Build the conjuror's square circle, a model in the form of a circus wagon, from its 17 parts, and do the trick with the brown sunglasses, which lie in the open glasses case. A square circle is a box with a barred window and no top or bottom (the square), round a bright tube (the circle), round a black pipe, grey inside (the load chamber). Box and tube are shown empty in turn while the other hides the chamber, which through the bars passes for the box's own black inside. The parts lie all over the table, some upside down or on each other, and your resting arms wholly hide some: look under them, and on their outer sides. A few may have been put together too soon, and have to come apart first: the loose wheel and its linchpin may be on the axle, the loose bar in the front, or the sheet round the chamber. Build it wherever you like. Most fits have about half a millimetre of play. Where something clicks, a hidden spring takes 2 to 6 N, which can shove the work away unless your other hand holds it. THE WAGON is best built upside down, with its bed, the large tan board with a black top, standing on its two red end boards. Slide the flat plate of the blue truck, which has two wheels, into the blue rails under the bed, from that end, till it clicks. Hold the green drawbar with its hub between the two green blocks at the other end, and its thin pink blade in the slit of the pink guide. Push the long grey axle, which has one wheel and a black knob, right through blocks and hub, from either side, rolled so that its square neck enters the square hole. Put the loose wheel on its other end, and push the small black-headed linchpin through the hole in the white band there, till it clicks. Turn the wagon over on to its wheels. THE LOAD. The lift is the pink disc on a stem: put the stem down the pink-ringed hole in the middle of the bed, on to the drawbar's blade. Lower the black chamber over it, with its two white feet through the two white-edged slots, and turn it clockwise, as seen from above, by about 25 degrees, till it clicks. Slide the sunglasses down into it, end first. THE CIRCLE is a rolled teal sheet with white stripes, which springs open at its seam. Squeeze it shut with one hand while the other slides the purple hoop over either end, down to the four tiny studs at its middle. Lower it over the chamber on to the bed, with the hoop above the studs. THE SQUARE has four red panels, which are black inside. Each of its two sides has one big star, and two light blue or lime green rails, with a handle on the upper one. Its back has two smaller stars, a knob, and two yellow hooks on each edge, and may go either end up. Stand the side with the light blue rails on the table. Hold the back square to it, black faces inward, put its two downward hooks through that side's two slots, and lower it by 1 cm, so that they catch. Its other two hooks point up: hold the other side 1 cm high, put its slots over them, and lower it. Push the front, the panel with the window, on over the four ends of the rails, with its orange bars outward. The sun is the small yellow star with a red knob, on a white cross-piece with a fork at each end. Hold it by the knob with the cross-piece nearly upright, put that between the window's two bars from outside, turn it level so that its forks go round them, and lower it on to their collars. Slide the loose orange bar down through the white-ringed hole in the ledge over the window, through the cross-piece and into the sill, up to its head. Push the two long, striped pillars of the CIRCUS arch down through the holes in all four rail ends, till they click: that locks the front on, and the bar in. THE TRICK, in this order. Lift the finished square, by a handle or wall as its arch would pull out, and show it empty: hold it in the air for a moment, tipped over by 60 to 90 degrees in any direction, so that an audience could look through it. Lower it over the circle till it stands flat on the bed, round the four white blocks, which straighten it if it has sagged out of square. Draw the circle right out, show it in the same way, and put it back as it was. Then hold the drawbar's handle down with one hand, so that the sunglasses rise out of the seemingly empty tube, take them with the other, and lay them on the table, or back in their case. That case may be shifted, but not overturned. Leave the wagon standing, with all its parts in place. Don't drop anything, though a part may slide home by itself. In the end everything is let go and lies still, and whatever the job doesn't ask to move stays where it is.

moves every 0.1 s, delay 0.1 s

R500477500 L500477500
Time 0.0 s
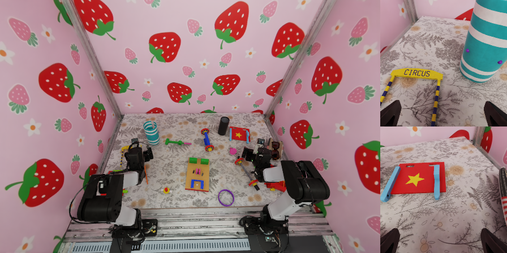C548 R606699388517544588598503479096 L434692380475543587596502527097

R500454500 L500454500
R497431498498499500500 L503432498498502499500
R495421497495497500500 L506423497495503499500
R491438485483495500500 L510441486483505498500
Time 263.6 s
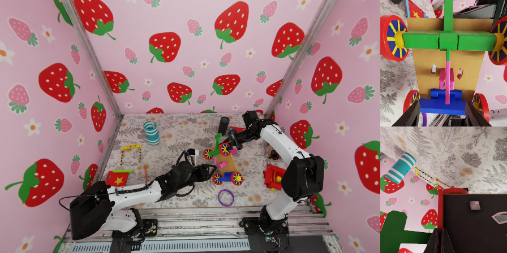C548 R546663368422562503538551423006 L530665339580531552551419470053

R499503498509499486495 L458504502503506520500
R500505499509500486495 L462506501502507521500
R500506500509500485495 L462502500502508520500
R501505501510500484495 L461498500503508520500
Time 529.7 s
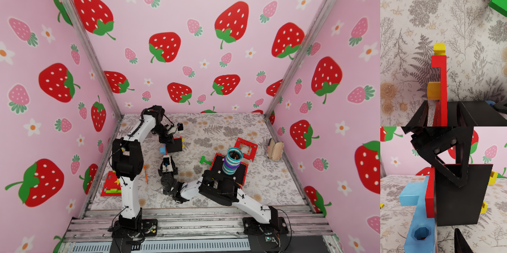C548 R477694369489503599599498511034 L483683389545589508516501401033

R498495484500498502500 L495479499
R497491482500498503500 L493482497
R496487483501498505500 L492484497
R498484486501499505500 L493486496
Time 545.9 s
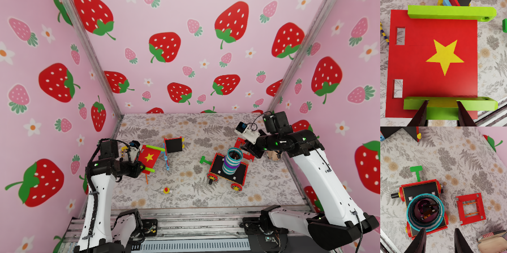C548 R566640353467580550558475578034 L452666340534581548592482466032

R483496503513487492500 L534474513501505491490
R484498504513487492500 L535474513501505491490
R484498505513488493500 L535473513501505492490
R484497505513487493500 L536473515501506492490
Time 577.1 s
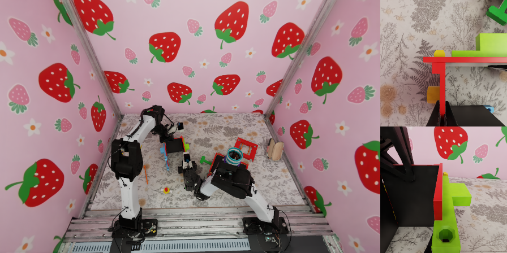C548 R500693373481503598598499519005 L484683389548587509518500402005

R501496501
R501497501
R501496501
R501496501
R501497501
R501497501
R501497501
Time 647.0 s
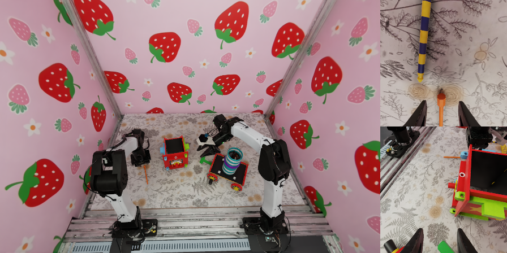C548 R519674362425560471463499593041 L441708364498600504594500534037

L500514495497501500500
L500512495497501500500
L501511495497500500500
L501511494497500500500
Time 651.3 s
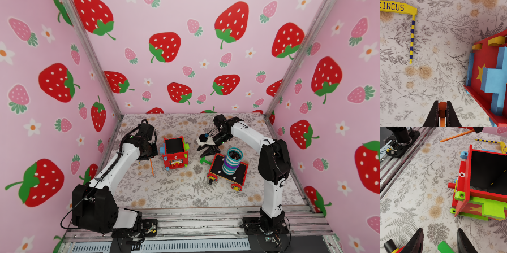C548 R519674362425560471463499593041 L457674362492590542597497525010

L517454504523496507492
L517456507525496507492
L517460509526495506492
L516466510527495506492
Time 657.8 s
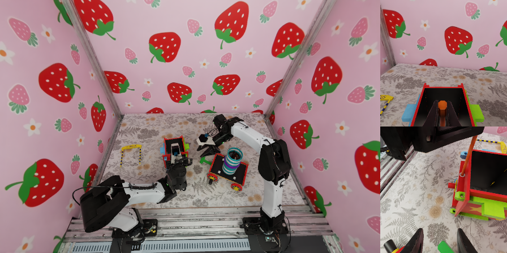C548 R519674362425560471463499593041 L489660362481501598598500519010

L500511501
L500507500
L500506501
L500506501
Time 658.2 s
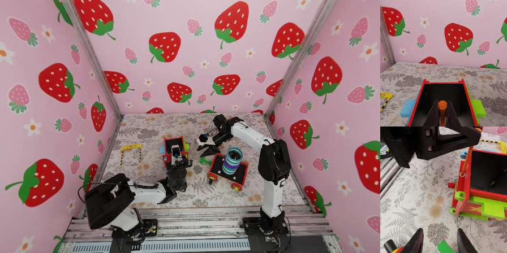C548 R519674362425560471463499593041 L489663362481501598598501519010

L500507501
L500508501
L500507501
L500506501
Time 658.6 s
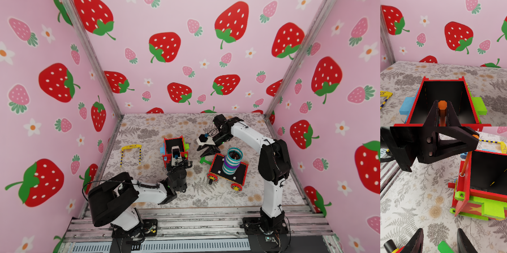C548 R519674362425560471463499593041 L489666362481501598598501519010

L500503500
hold
hold
hold
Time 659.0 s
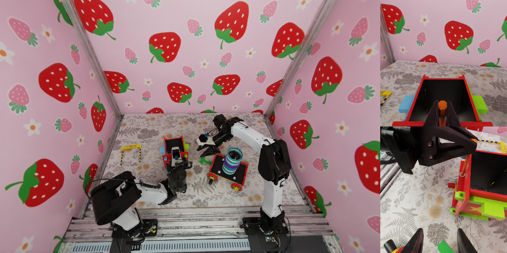C548 R519674362425560471463499593041 L489667362481501598598500519010

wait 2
L500503501
L500506500
L500508500
L500509500
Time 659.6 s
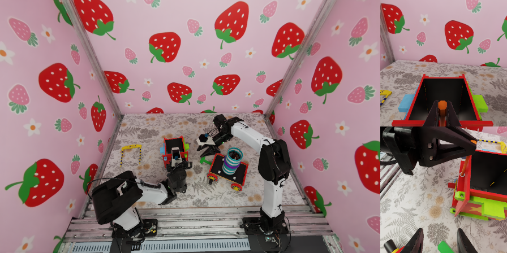C548 R519674362425560471463499593041 L489668362481501598598501519010

L500508500
L500508500
L500508501
L500508501
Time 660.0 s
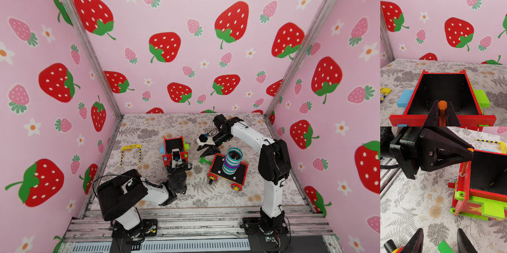C548 R519674362425560471463499593041 L489671362481501598598501519010

L500508501
L499507500
L499504500
L499504501
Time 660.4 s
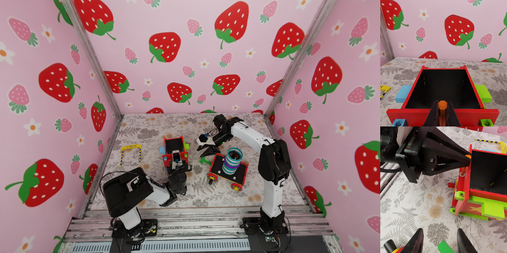C548 R519674362425560471463499593041 L489674362481501598598501519010

L500505501
L500505501
L499503501
hold
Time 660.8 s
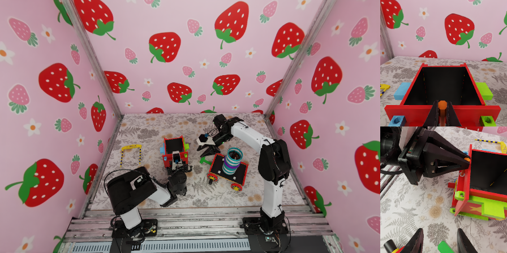C548 R519674362425560471463499593041 L489675362481501598598501519010

hold
hold
hold
hold
L501501500501500500530
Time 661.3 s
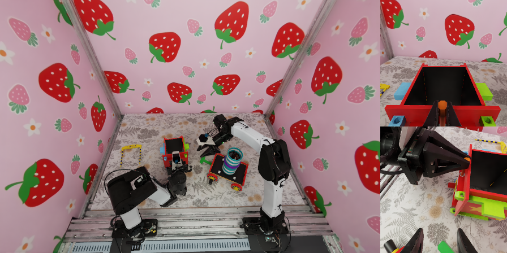C548 R519674362425560471463499593041 L489675362481501598598501519010

L501501500500500500530
L500500500500500500522
hold
hold
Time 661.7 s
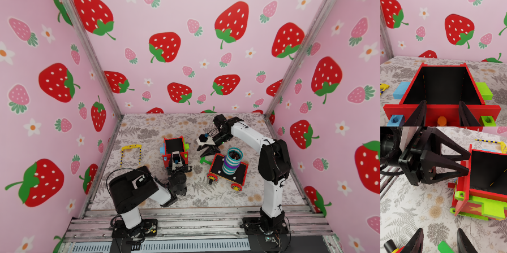C548 R519674362425560471463499593041 L489676362481500598598500519038

hold
L501498495
L502498491
L501498489
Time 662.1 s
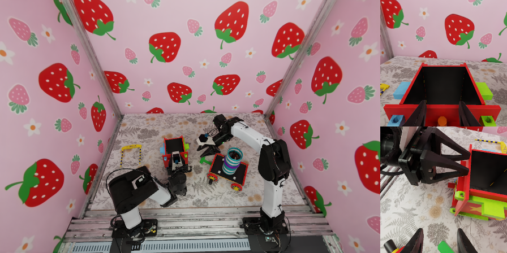C548 R519674362425560471463499593041 L489676361481500598598500519038

L501499489
L499500490
L499500490
L499500490
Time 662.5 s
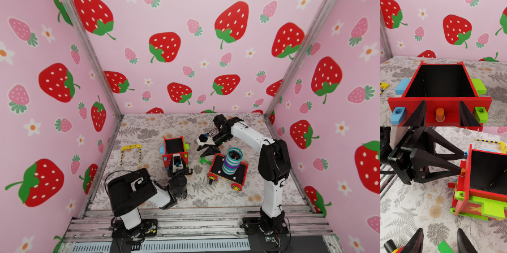C548 R519674362425560471463499593041 L490675358483500598598501517038

L499499491
L498499494
L497499497
L497499498
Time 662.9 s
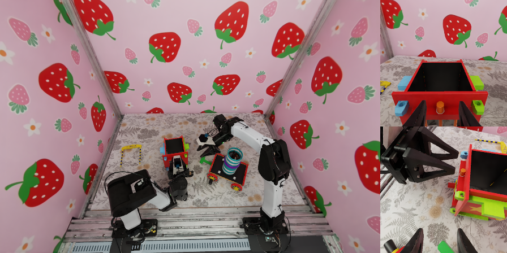C548 R519674362425560471463499593041 L491675356482500598598501518038

L498499498
L498499499
hold
hold
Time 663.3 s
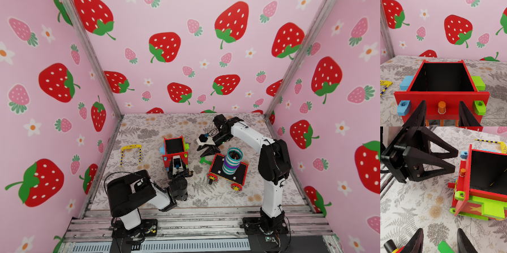C548 R519674362425560471463499593041 L490675356481500598598500519038

hold
hold
hold
L498477501499499499500
L495454503499498497500
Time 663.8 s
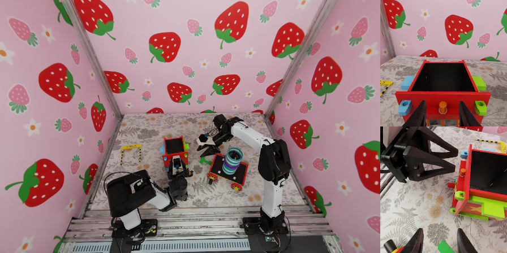C548 R519674362425560471463499593041 L490675356481501598598502519038

L486450510496493491500
L480464517491489489500
L473493521484487492500
L470512519480487493500
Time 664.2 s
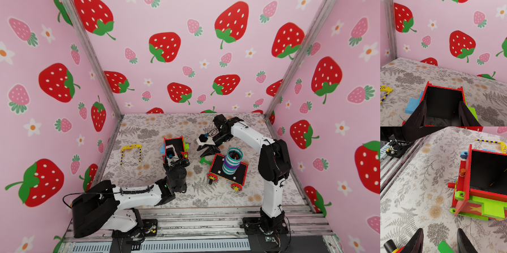C548 R519674362425560471463499593041 L486655358475503597595484526038

L468519517480487491500
L467517516481488487500
L467516515482487485500
L469515515482487484500
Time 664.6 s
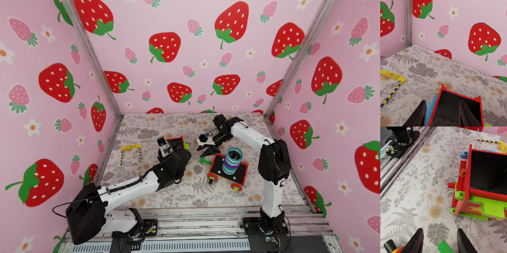C548 R519674362425560471463499593041 L476655365462521590588478542038

L471515515483487483500
L472516515483488482500
L471514514483488482500
L473512515484488481500
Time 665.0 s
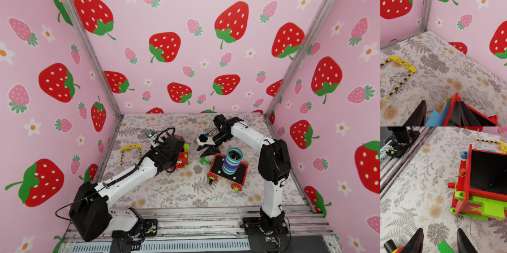C548 R519674362425560471463499593041 L465657371454540579575470558038

L474511515484487481500
L475511515484487481500
L475511515484488481500
L474511514484488481500
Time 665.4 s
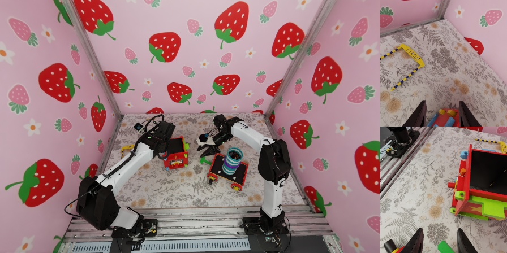C548 R519674362425560471463499593041 L454657378453561564557465575038

L474512513484488480500
L475513513484487480500
L476516512483487480500
L477519512483488480500
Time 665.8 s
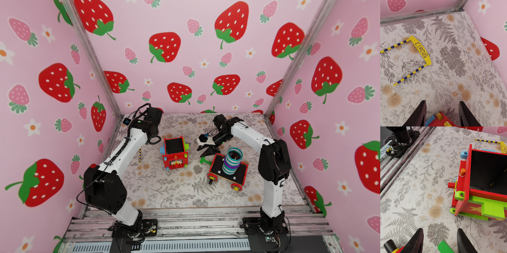C548 R519674362425560471463499593041 L444658384457576549538466586038

L476524511483488480506
L476527510483487480506
L477533510484487480505
L478537510484487480500
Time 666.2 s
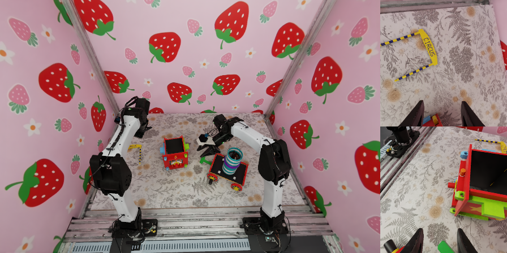C548 R519674362425560471463499593041 L435663389465587534521472594044

L487531505487491484500
L489533504489492486500
L490535504490492486500
L487539508490491486500
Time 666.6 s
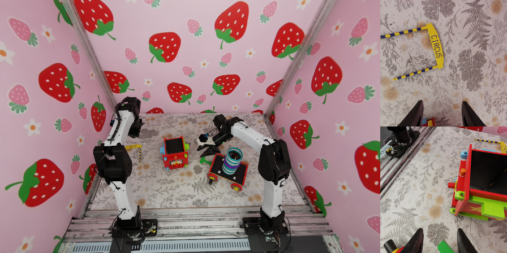C548 R519674362425560471463499593041 L429672393476595521507480598045

L484545510490490486508
L483547509490490487508
L485544508491491487500
L490533506493493490500
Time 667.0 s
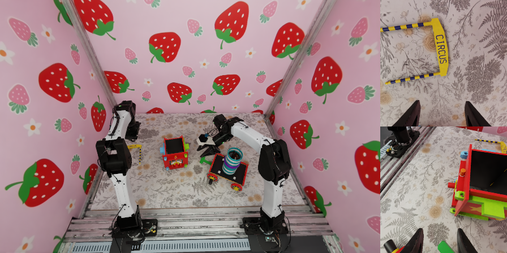C548 R519674362425560471463499593041 L423685396486598511496488599052

L492529505494494491500
L493525503494494492500
L493525503494494492500
L492525501494495493500
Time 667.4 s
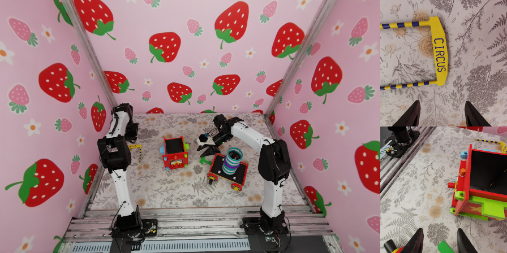C548 R519674362425560471463499593041 L420692399492599508490492599052

L494523498494495494500
L495519498494496494500
L496516499495496495500
L496516499495496495500
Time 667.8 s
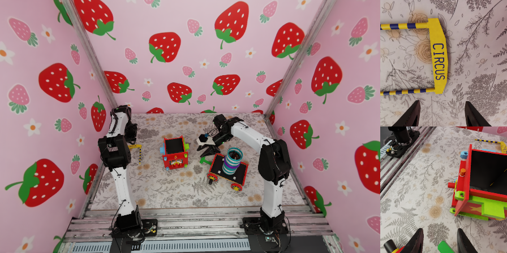C548 R519674362425560471463499593041 L418697400496600505487494599052

L495517496494496495500
L495518496494496495500
L496516495494497496500
L497513494495497496500
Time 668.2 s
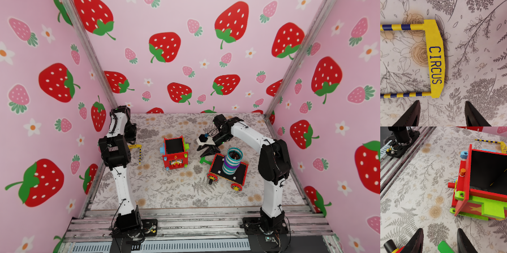C548 R519674362425560471463499593041 L417699401499600504484496599052

L499510495495498497500
L499509495496498497500
L498509495496498498500
L498510494495498498500
